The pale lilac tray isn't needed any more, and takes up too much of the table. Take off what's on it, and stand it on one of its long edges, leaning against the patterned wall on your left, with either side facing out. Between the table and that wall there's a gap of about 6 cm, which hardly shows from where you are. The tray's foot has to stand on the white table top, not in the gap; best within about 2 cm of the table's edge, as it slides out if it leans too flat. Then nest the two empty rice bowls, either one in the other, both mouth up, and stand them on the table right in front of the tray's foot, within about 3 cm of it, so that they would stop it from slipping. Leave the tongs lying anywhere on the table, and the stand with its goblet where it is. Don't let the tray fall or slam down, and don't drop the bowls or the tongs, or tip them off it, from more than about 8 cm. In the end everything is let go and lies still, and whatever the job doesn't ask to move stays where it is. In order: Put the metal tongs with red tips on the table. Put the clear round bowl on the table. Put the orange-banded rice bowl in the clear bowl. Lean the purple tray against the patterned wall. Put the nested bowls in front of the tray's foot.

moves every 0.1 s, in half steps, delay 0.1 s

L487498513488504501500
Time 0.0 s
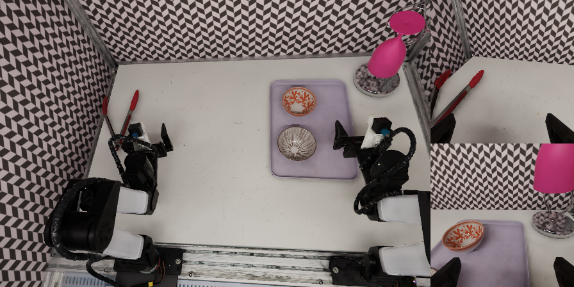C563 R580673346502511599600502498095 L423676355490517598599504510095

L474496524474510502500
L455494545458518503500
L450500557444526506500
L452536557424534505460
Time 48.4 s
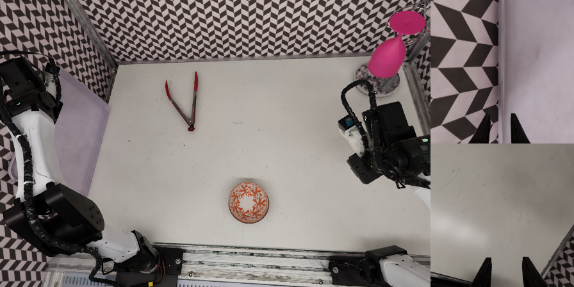C563 R573666314515593533585471544029 L362634358433563539565575490022

L652518410481514491500
L650542400477514491500
L646558400475516490500
L642564402475516490500
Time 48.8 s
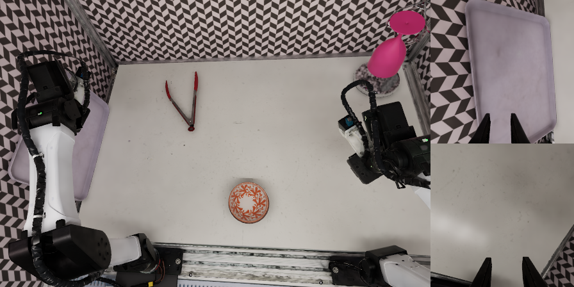C563 R573666314515593533585471544029 L390637347442569543566571474022

L638562403475514492500
L636560401477514491500
L629560397478512493509
L625562393476510494509
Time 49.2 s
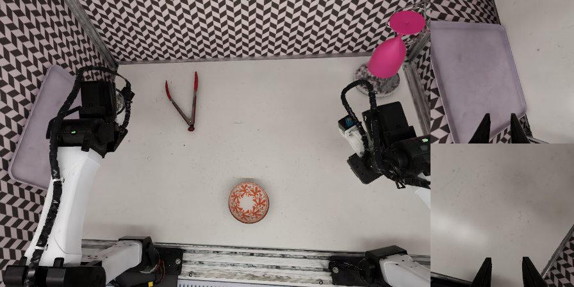C563 R573666314515593533585471544029 L416646338453576545564564458028

L619560392476508496515
L613558392476508498510
L607558391478506499510
L603560393476506502505
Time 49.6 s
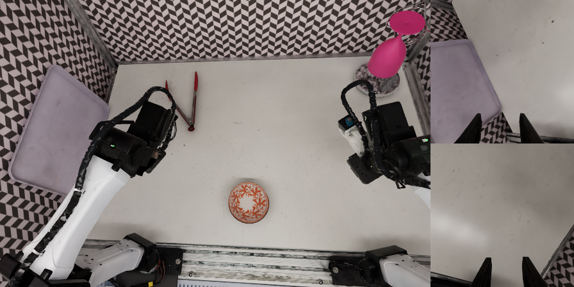C563 R573666314515593533585471544029 L441654326465582544560556443043

L601560397476504504500
L599560399478504501500
L602556401478506499500
L602552405480506497500
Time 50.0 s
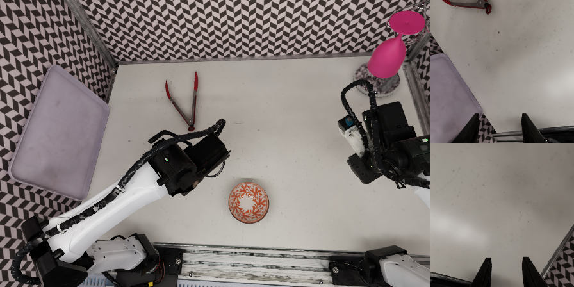C563 R573666314515593533585471544029 L464664313471587540553549431044

L606546409480508497500
L610544412480510495500
L615542414482512495500
L615544414482514495500
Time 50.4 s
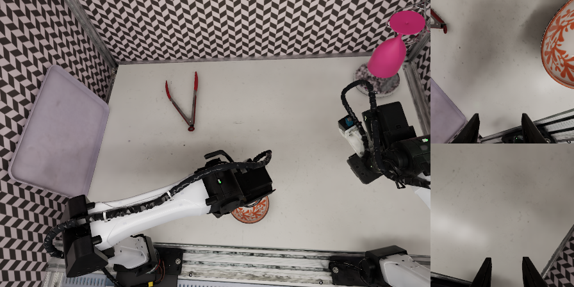C563 R573666314515593533585471544029 L486672302478591534547541422044

L615544416482516495500
L615544416480516495500
L595536427482514497500
L578530435484512501500
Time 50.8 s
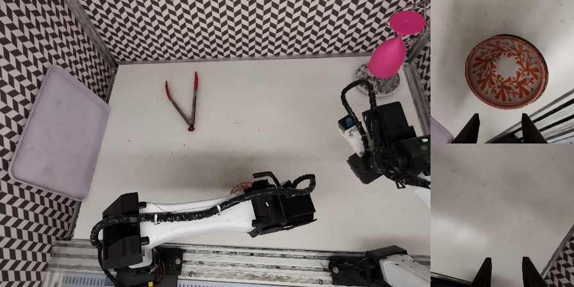C563 R573666314515593533585471544029 L508680291486595528541531414044

L535516454490506505500
L504506470494502506500
L479498479497500508500
L475496484499500510500
